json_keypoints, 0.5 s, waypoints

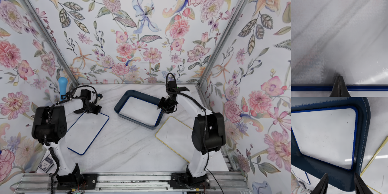R 388 -166 121, 17 37 -91, -39 -82 -41, 41. L 453 298 14, 37 -17 -91, -40 -92 1, 0. Camera -62 -58 794, 64 -1 -77, -1 -100 0
{"right": {"points": [367.4, -210.4, 230.1, 399.4, -140.6, 133.1, 375.7, -190.8, 108.2]}, "left": {"points": [408.5, 318.1, 124.0, 448.8, 288.8, 14.4, 456.7, 307.2, 14.2]}}

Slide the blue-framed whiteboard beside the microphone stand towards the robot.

{"right": {"points": [367.4, -210.4, 230.2, 399.4, -140.6, 133.1, 375.7, -190.8, 108.3]}, "left": {"points": [406.9, 317.7, 129.6, 447.4, 289.7, 19.7, 455.2, 308.1, 19.6]}}
